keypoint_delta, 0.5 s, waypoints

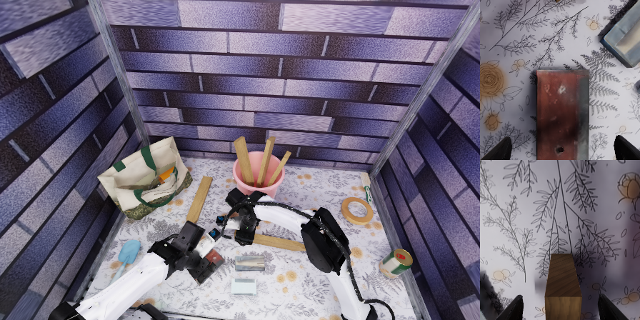R 20 855 422, -12 99 3, 19 0 98, 61. L -122 818 310, 28 92 28, 71 0 -71, 87. Camera 885, 0 71 70, 100 -1 0

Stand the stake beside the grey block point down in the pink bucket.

R501501500498500497500499505 L499499500503501498495500503
